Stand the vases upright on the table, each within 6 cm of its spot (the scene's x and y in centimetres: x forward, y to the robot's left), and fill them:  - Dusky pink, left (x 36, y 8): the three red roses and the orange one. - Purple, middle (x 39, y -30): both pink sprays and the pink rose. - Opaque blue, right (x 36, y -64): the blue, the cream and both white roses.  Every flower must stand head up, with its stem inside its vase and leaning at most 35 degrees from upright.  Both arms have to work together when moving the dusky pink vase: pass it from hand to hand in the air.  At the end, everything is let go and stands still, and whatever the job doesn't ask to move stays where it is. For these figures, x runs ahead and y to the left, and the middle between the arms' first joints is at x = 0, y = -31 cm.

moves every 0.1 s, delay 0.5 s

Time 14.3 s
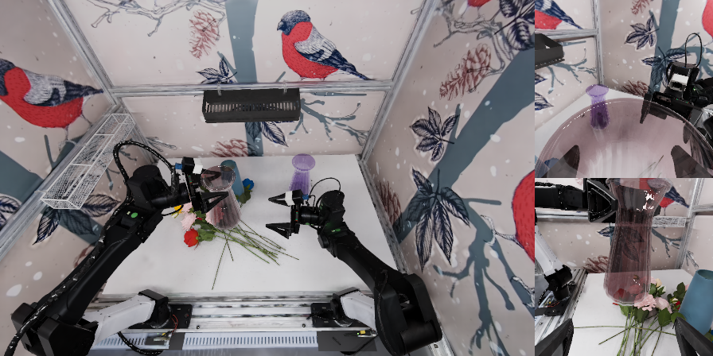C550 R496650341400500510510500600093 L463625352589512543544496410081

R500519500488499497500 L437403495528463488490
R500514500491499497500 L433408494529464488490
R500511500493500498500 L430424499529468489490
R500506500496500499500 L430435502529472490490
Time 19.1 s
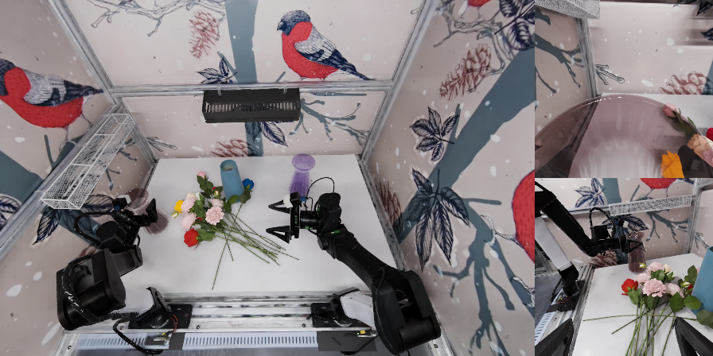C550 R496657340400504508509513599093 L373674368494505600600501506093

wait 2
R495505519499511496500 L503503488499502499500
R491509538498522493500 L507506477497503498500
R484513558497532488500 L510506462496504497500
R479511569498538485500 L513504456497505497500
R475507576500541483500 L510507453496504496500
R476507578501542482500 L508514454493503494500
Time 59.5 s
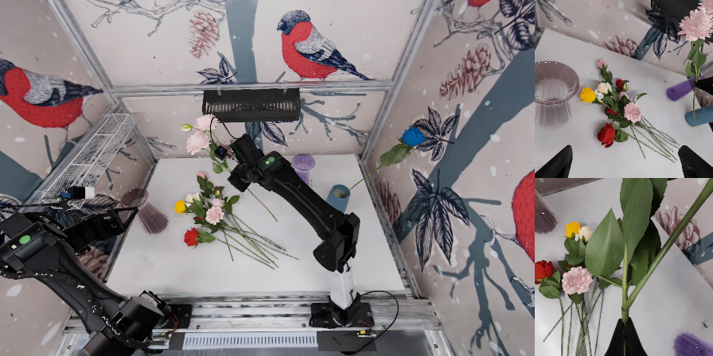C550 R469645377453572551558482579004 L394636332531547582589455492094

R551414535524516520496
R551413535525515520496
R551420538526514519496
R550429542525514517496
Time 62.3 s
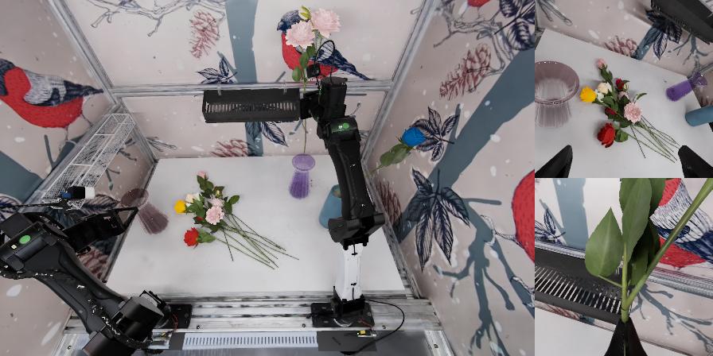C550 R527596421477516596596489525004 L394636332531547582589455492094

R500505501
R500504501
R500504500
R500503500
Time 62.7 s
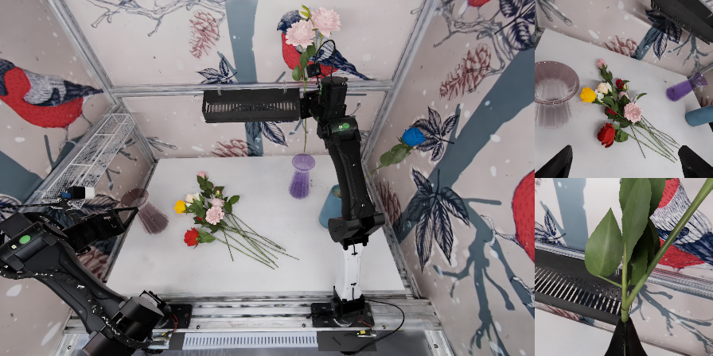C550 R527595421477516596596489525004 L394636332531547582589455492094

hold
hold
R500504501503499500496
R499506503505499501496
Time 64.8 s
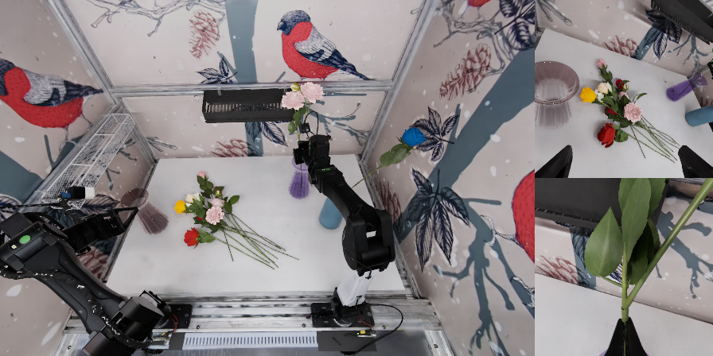C550 R527648419476526594596489527004 L394636332531547582589455492094

R503497494504500500496
R503497496
R503498496
R503498496
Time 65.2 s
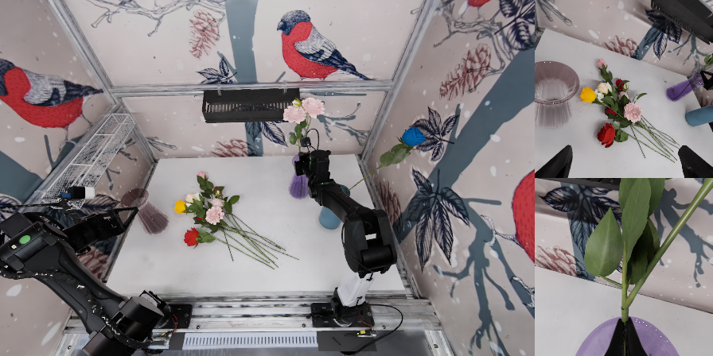C550 R529658416476523594596490526004 L394636332531547582589455492094

R503498496
R503499496
R502499497
R502498499
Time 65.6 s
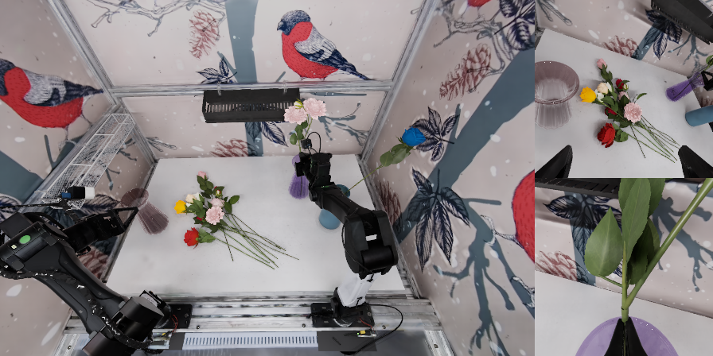C550 R529657415476519595596490526004 L394636332531547582589455492094

R501498500
R501498500
hold
hold
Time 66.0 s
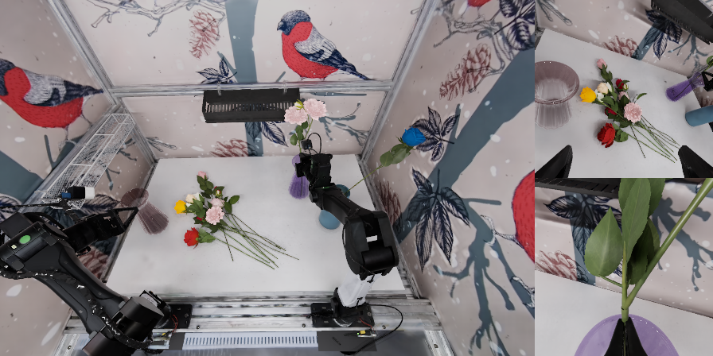C550 R529657414476519595596489526004 L394636332531547582589455492094

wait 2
R500499499500499501520 L496509504491495499500
R500498499500499501520 L492518508482489497500
R499498498500499501516 L495526517474485497492
R498498497 L495531523470480497492
R500499484 L499534530469476498480
R503501472 L499536534470471499485
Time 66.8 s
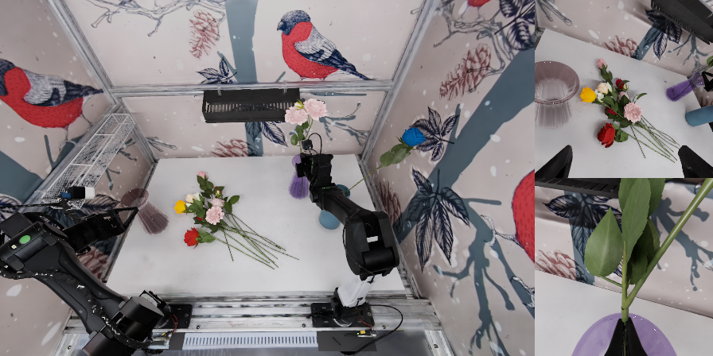C550 R530657414476519595596489526006 L394636332531548582589455493094

R507501458 L503539539471467502476
R509498453500499501500 L506543543473464504484
R508499448499498502500 L511546543475462507475
R506503445497497502500 L514545542477461510484
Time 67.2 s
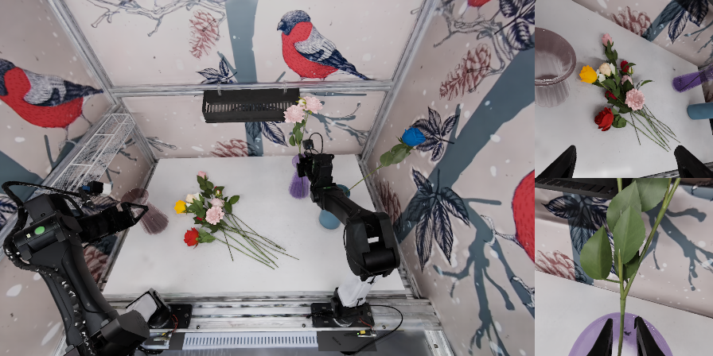C550 R530657413477519595596489526023 L399643336531566569587452508083

R488509441492491506500 L518543540480459513474
R472514438487486509500 L522540539483459515482
R455517435483481513500 L528537539489461516489
R444521432480476515500 L532535538493463516500
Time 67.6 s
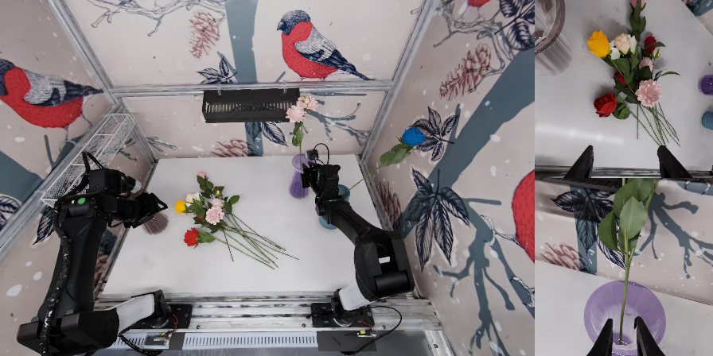C550 R534658399476520595596489526023 L407658346521587544583460539053

R444523432477475514500 L522538531497472513500
R448524433476475513500 L512541524499480510500
R457522440478478511500 L496536512500487508500
R466521447480481509500 L489532507500492506500
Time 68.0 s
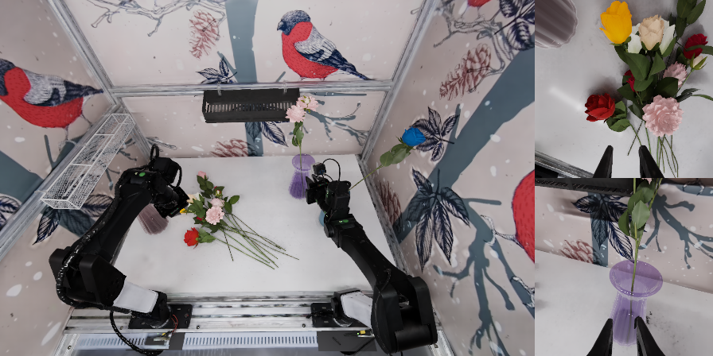C550 R532656380469521593594494533023 L419675358501598520571485569024

R478518462484486506500 L489522500499496506500
R485515473488490504500 L489513499499497505500
R490513484491493502500 L490506500499498505500
R491512491493495501500 L491504499499498505500
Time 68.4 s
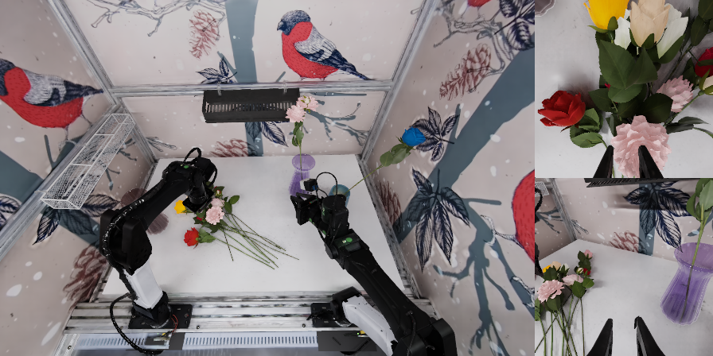C550 R516656359444526579583512555023 L430689367488599512555497583024

R493510495494496501500 L491504498499498505500
R493509497495497501500 L491504498499498505500
R494509497496498500500 L491504498499498505500
R494508498496498500500 L492504498499498504500
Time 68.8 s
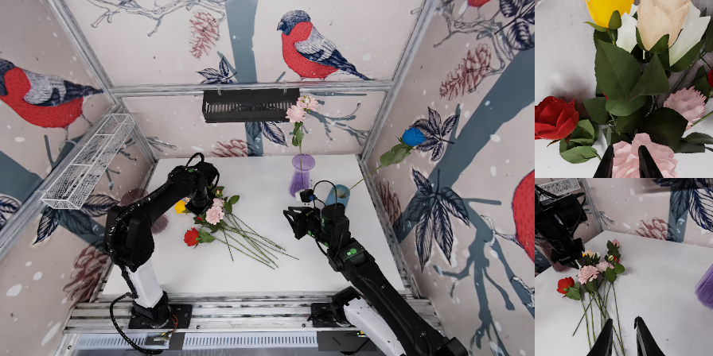C550 R511658347433530568574523563023 L429695367486598511553498585024

R495507499497498500500 L494503498498499503500
R497505500 L496503498
R498503500 L498502498
L500500498
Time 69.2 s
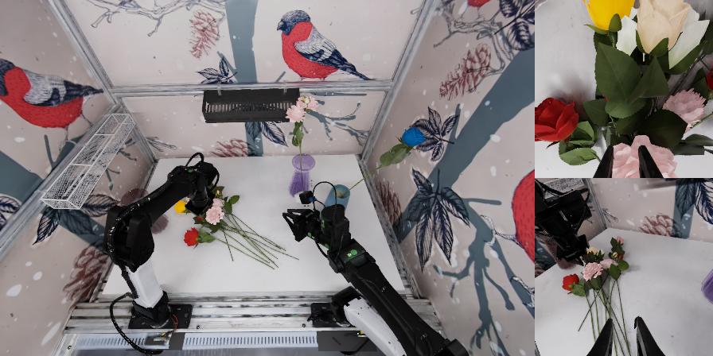C550 R510659346431531566573525564023 L428695368485598512552498585024

L500498499
L501498499
hold
L501498501
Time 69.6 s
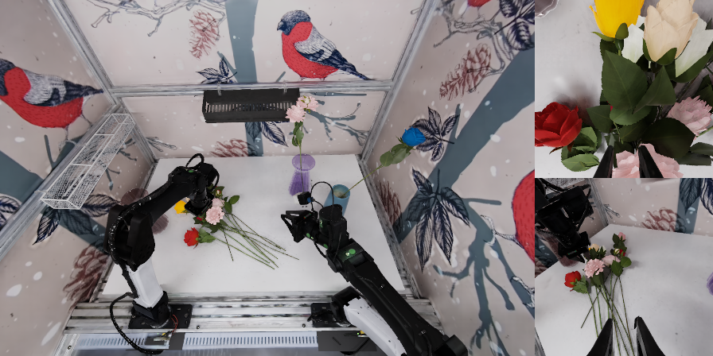C550 R509661345431533564572527564023 L427696367482598510551500586024

L501498501
L501498501
L501498501
L501498501
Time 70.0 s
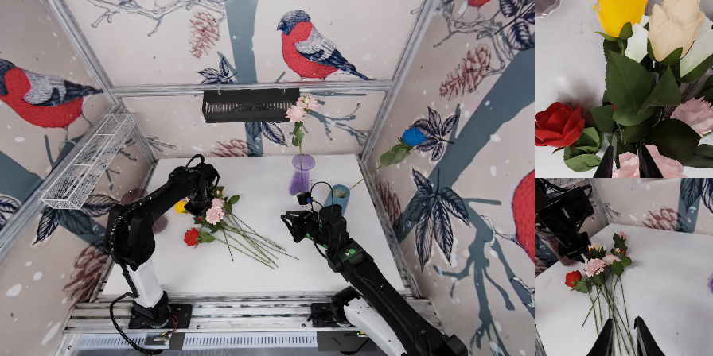C550 R509661345430533564572527564023 L426696367481598509551502586024

L501498501
L501498501
L501498501
L501498501
L501499501
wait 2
L498507506502501499500
L496514511502501498500
L494522510
L493529506
L496533501
L498532501
L498530499498501500500
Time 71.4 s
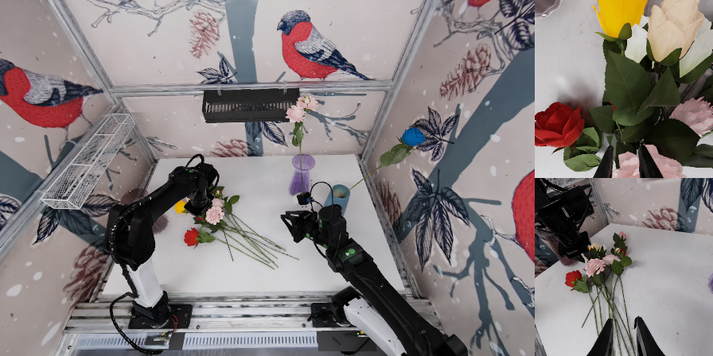C550 R509661345430533564572527564023 L426696368482598510551500586024

L497528498497501500500
L498522497497501500500
L499517497497501500500
L499512497
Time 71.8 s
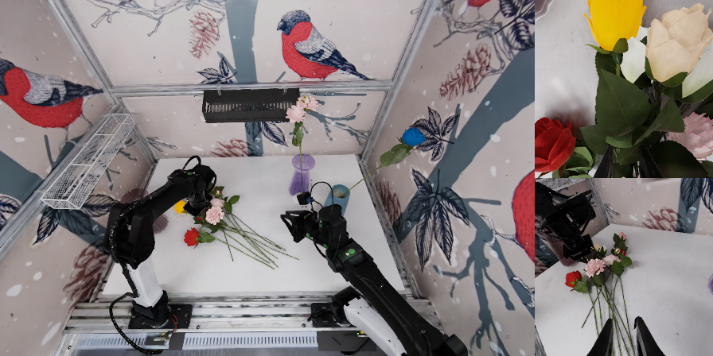C550 R509661345430533564572527565023 L424701370482598512551499586024

L500511496
L500511496
L499511496
L499511495
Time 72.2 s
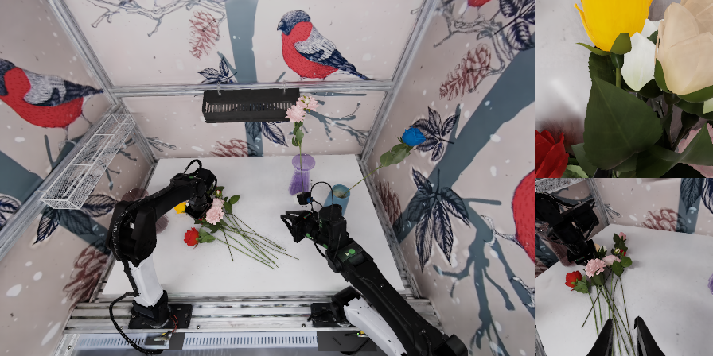C550 R509661345430533564572527565023 L423706370482598511551499586024

L500508496
L501504497
L501504497
L501503497
L501503497
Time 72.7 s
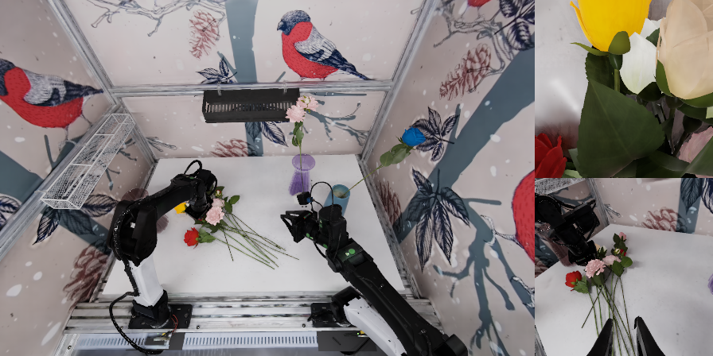C550 R509661345430533564572527565023 L423707370482598511551500586024

L501502499
hold
hold
hold
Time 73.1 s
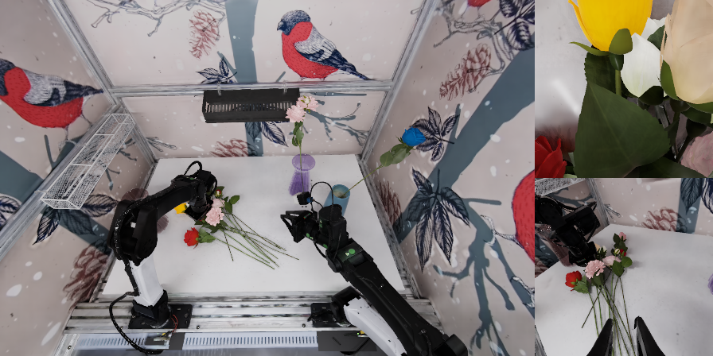C550 R509661345430533564572527565023 L423708370482598511551500586024

hold
hold
L501499501501500499477
L500500501501500500477
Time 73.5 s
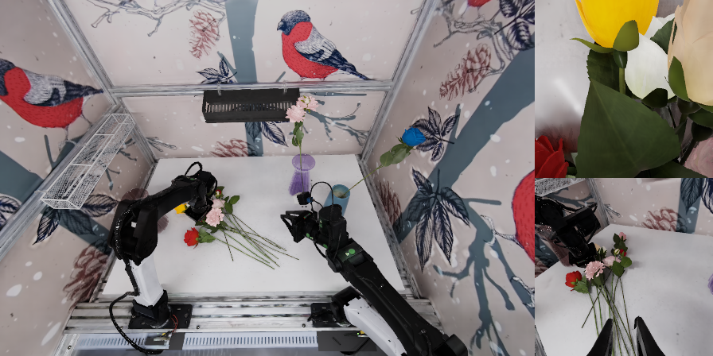C550 R509661345430533564572527565023 L423709369482598509551502586024

L500500501501500500491
hold
hold
L500500501
hold
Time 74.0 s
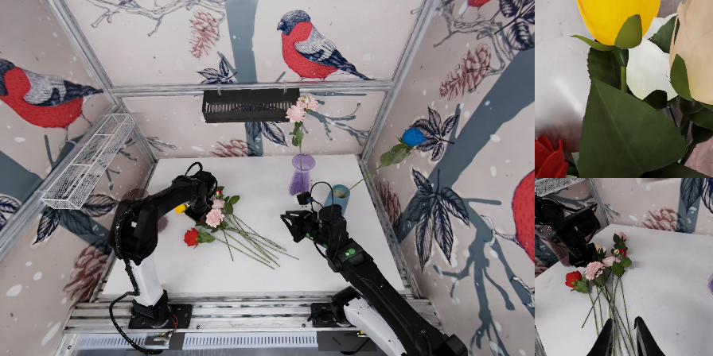C550 R509661345430533564572527565023 L423709369482598509551502586006

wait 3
L497491499502499503500
L495482496503499505500
L494472495505499507500
L492463494506499509500
L491453494509499510500
L490445496512498510500
L488438498515498510500
L487435498516498510500
L486432496517499510500
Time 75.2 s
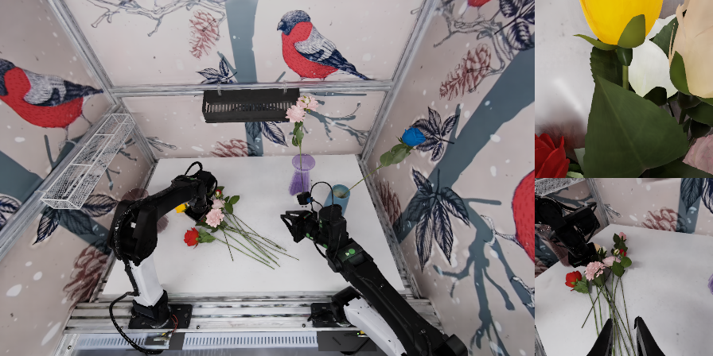C550 R509661345430533564572527565023 L423708368481598509552502586000

L486430494517500510500
L484427493517501510500
L483424492518502510500
L480422490517504509500
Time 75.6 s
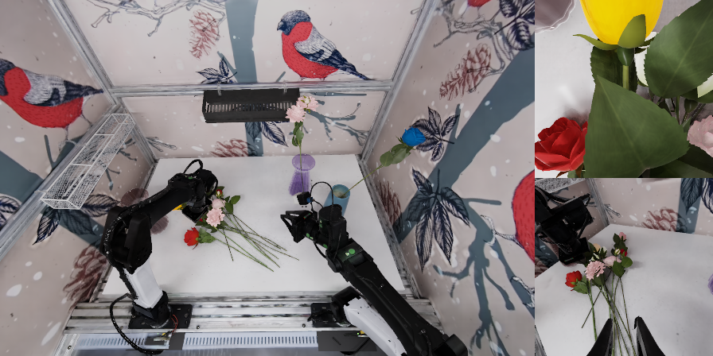C550 R509661345430533564572527565023 L422699365475596514552502585000

L479420488517506509500
L478419489516509508500
L477418490515512508500
L475416496515514509500
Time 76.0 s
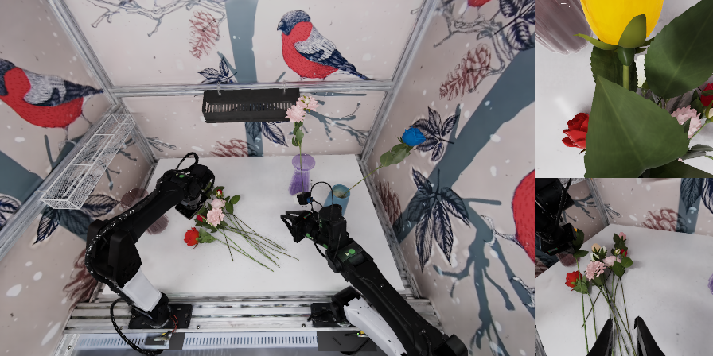C550 R509661345430533564572527565023 L420683363470592525554495584000

L473413501515515510500
L467409508519514515500
L465406511522513518500
L464407512523513521500
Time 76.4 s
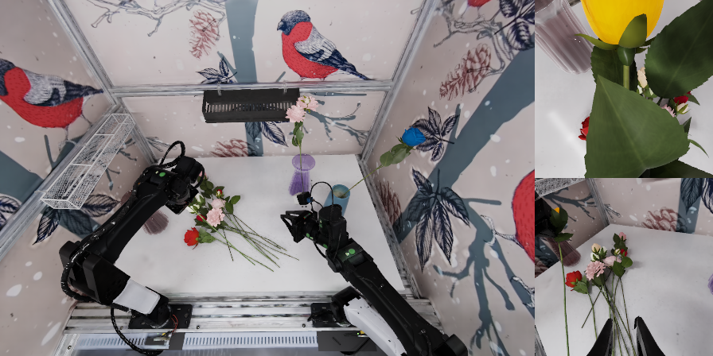C550 R509661345430533564572527565023 L417662361470586541562485577000

L463403512525511523500
L464401514527511523500
L466399515528510523500
L469398515529510522500
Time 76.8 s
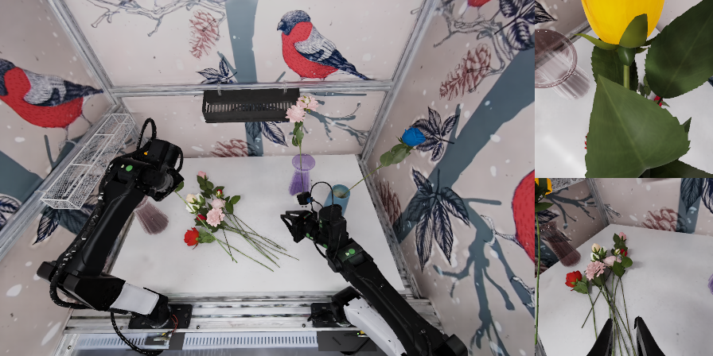C550 R509661345430533564572527565023 L412642364472579554572480566000

L474397516531510520500
L478396513532510520500
L481393508534510520500
L481398504533509522500
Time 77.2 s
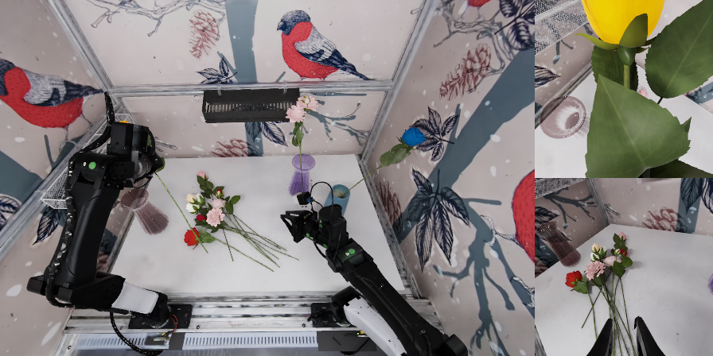C550 R509661345430533564572527565023 L402619368468562571583483552000

L480403501531508524500
L478421500525506524500
L479434501520505523500
L482452499515502518500
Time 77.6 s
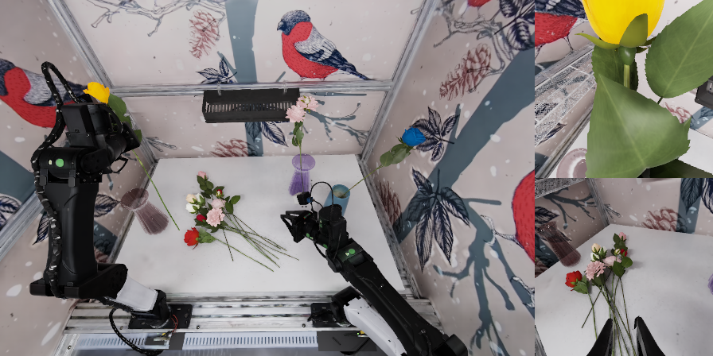C550 R509661345430533564572527565023 L392596374466539585590488541000

L485460497513501514500
L493463492513501510500
L498463488513500507500
L502464488513500506500
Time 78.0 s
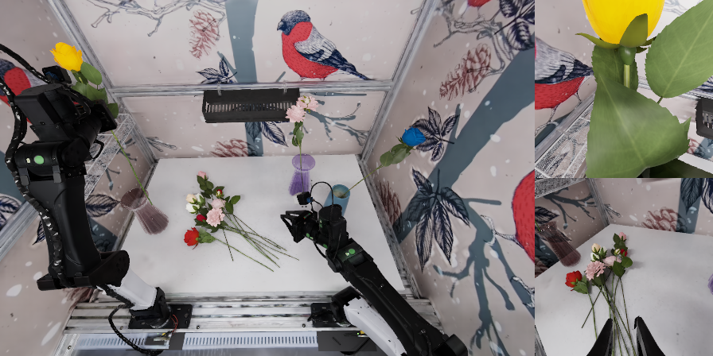C550 R509661345430533564572527565023 L383578378466517593594499535000

L502465487513500505500
L502465487513500504500
L502465487513500503500
L502467486512500503500
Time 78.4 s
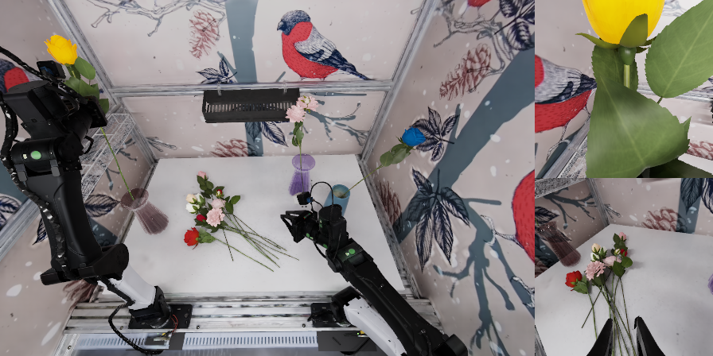C550 R509661345430533564572527565023 L378576381466513593594508533000

L502470487511499503500
L501477489509499502500
L500485491506499501500
L500492494
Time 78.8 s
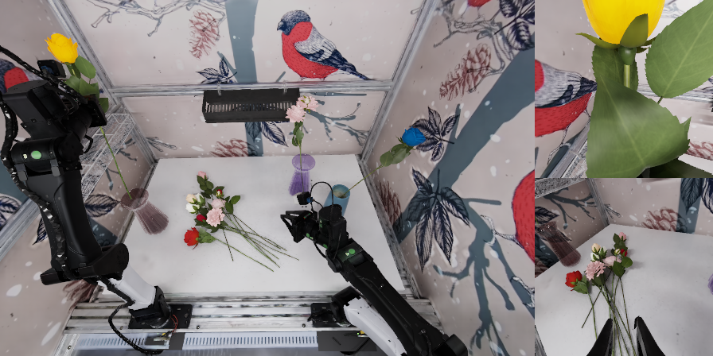C550 R509661345430533564572527565023 L378575382466512593594510533000

hold
L498507504
L498510506496500499500
L499509505497500499500
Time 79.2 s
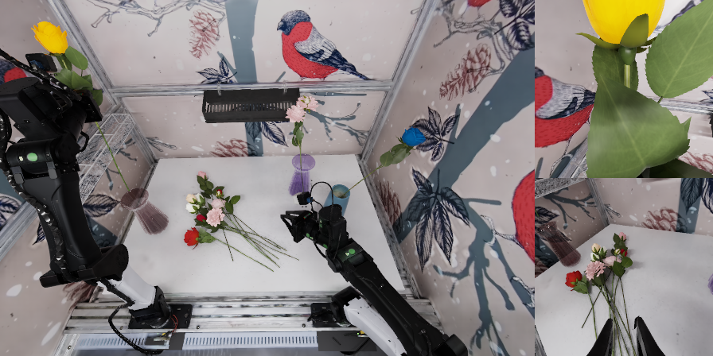C550 R509661345430533564572527565023 L378568380466502594594509533000

L499508505497500499500
L498508505497500499500
L499506504
L499505503
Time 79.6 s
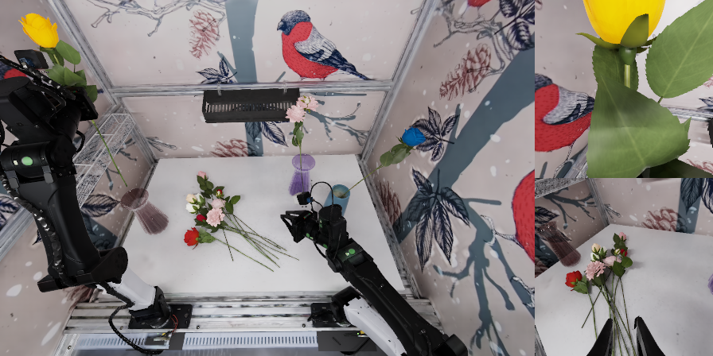C550 R509661345430533564572527565023 L379565377466498594594508534000

L499502501
L500499498
L500497497
L500498498
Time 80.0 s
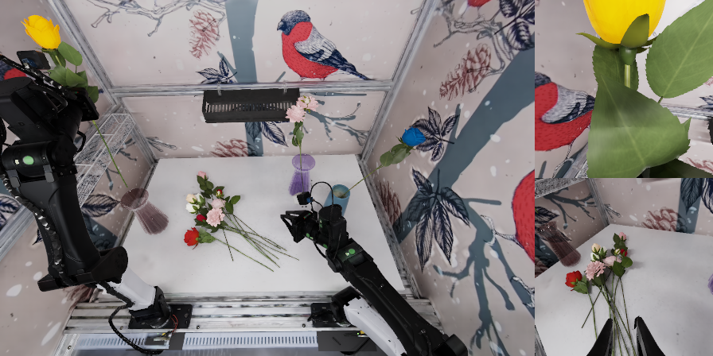C550 R509661345430533564572527565023 L378566378466499594594509534000

L500498498
L500499499
L500499499
L502501499503500500500
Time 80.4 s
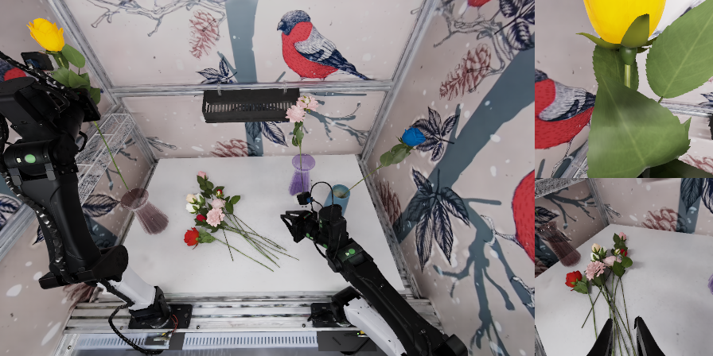C550 R509661345430533564572527565023 L378568379466501594594509533000

L504502499506499500500
L504511497506500500500
L504508493509500500500
L502509491511501500500
L501511491511501500500
L499517492510501500500
L498522493510501500500
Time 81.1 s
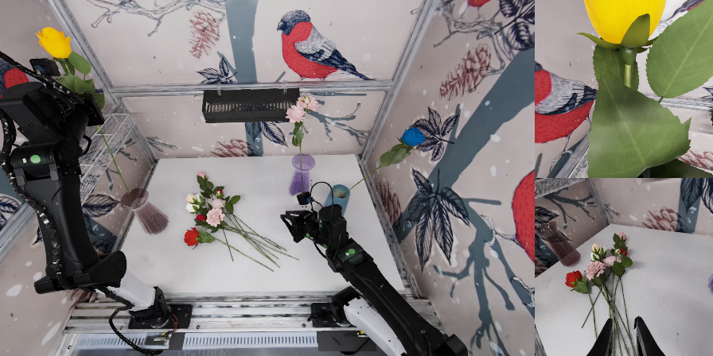C550 R509661345430533564572527565023 L378574380466505594594509534000

L498527492509501501500
L501529491509502501500
L503530489509503502500
L503530488510503502500
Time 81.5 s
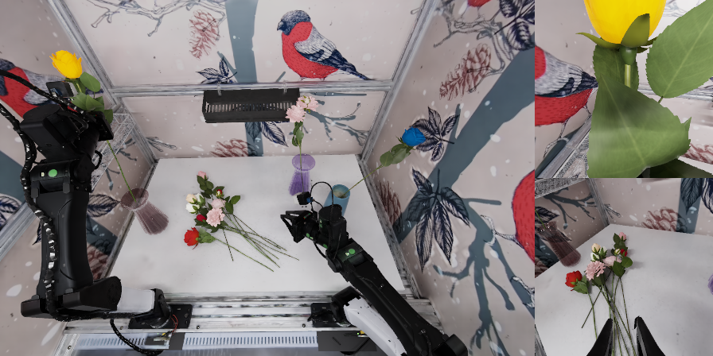C550 R509661345430533564572527565023 L378585379465506594594508534000

L502531489509503502500
L502531491509503502500
L501528492508503502500
L501526492507502501500
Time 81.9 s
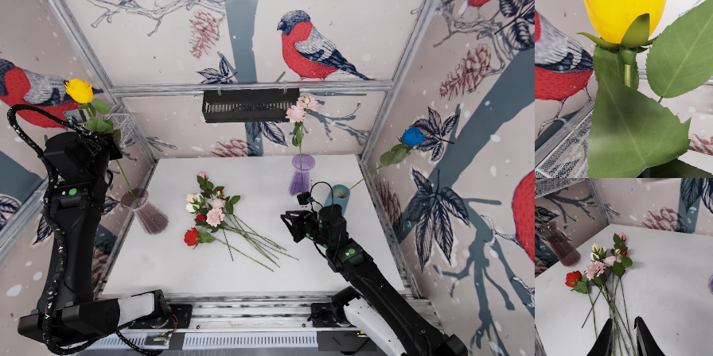C550 R509661345430533564572527565023 L376601377464507593593507535000

L501521492506502501500
L502519492505502501500
L502508494505502501500
L503499497505502501500
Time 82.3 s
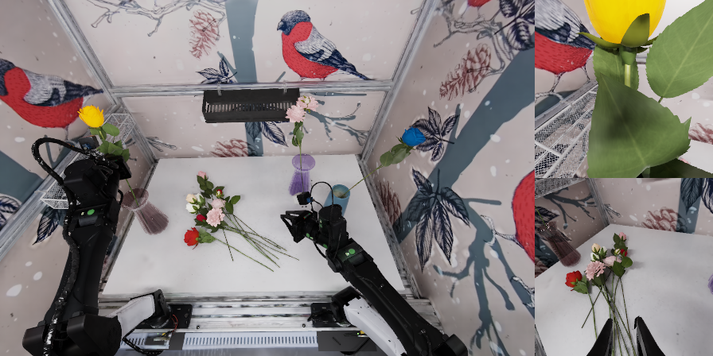C550 R509661345430533564572527565023 L375620373464506593593507535000

L504491498505502501500
L504493498504502501500
L504494498504502501500
L504494498504502501500
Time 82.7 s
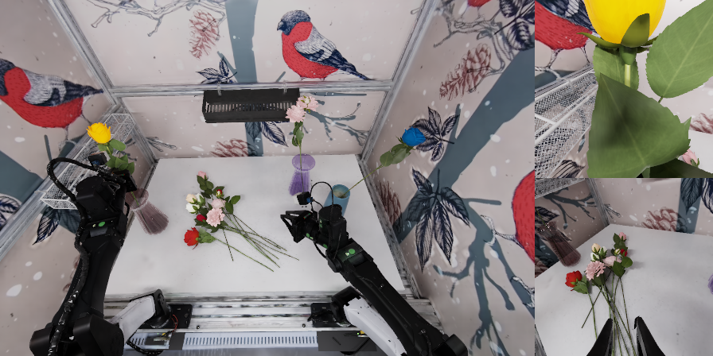C550 R509661345430533564572527565023 L374630371464507593593507536000

L504495499503502501500
L503497500
hold
L501502500
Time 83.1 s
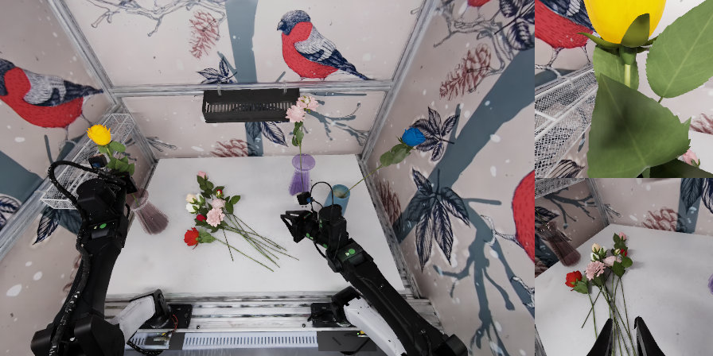C550 R509661345430533564572527565023 L374630371464505593593507536000

L501502500
hold
hold
hold
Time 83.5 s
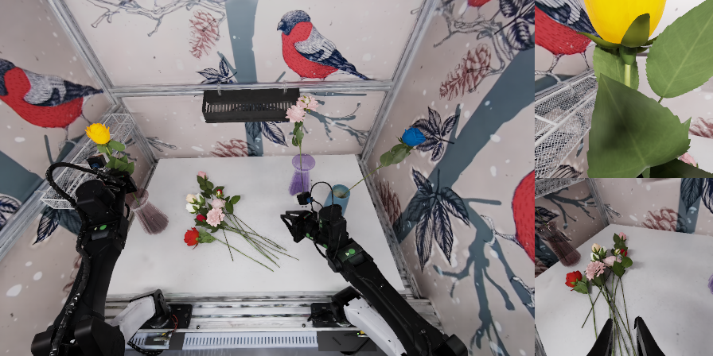C550 R509661345430533564572527565023 L374628370465502594594507534000

L500501500500500500530
L500501499500500500530
L500503499499500499521
L500505498498500499500
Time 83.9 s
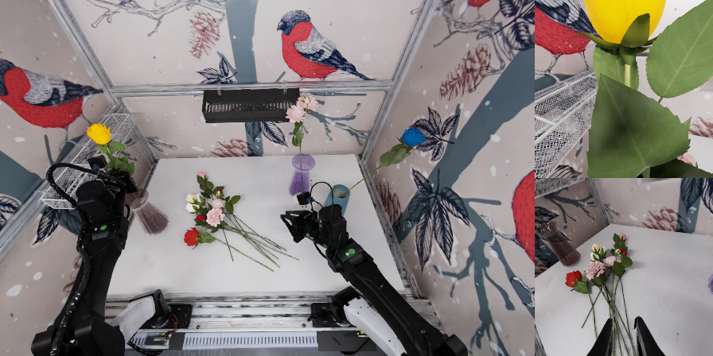C550 R509661345430533564572527565023 L375628370466502594594507534000

L504506487496500499500
L508508475495499498500
L512509461494499498500
L513509453494498497500
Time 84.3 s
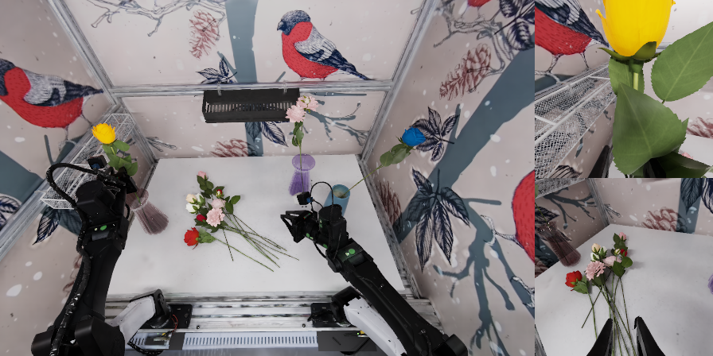C550 R509661345430533564572527565023 L375628370466502594594507534030

L515517456491497492500
L516526463488497487500
L519544480481496479500
L521555491476495473500
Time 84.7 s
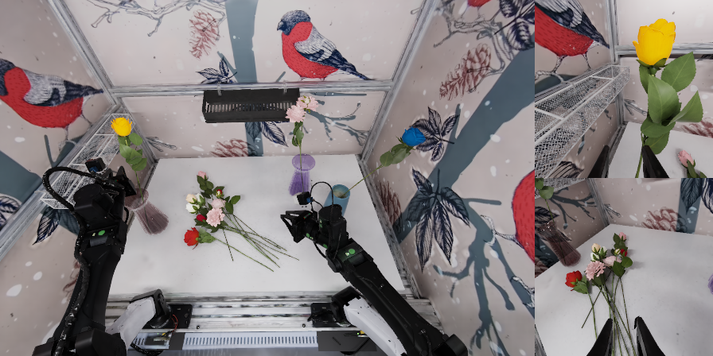C550 R509661345430533564572527565023 L376627365466501594594506534030

L529563501470494469500
L532563503468491468500
L538563502467488470495
L541564500467485473495
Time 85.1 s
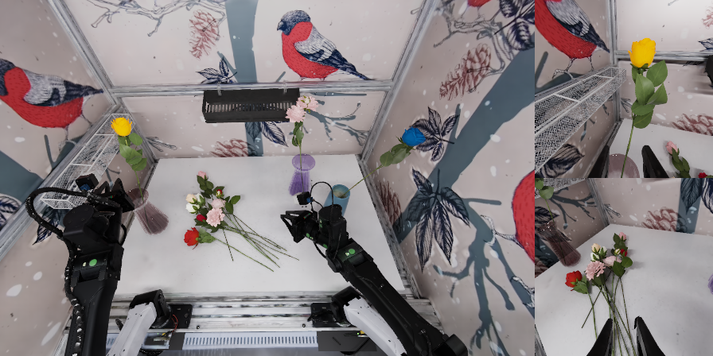C550 R509661345430533564572527565023 L384624350467501595595501533030

L545562495467481477495
L545558492469478480500
L547555489470475482500
L546551486471472483500
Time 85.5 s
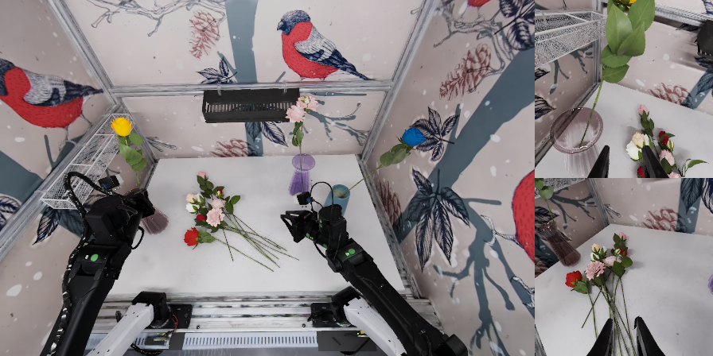C550 R509661345430533564572527565023 L398639352477533592593481530029

L548548484472470485495
L551547481472469486495
L555545477472469486500
L558542475472469487500
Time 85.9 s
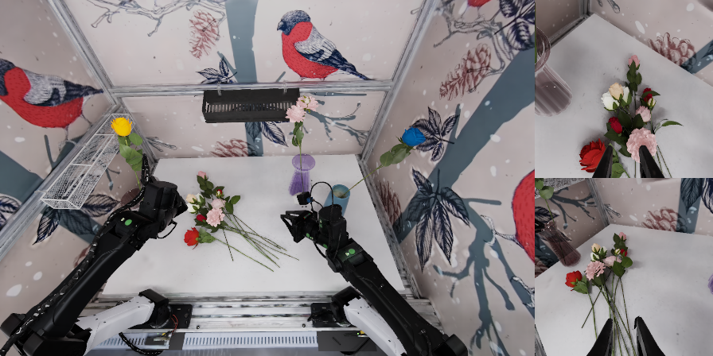C550 R509661345430533564572527565023 L419658355484567573585471545025

L558541475474471488500
L558542476475473489500
L543547479479479493500
L530551485483484497500
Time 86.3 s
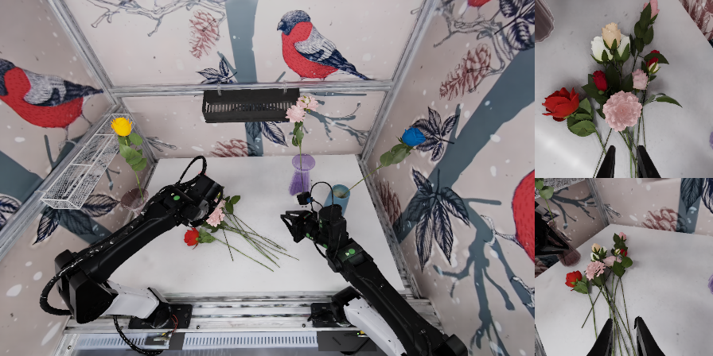C550 R509661345430533564572527565023 L441672355485585550566471569021

L506547487487490503500
L492542489490495507500
L485531488491498508500
L484522489492499509500
